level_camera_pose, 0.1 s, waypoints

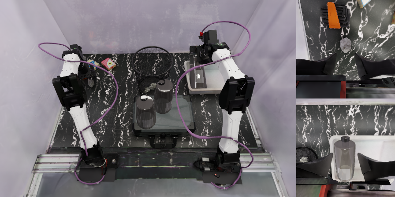R 289 724 675, -5 79 61, 100 4 3, 91. L -393 806 603, -8 97 21, 93 0 38, 66. Camera 855, -2 86 51, 100 2 0
R572681419495579561600504503091 L402701401492597521593500538066

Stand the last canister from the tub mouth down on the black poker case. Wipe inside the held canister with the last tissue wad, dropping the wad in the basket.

R572683423495577563600503505091 L401707404491597521592499540066
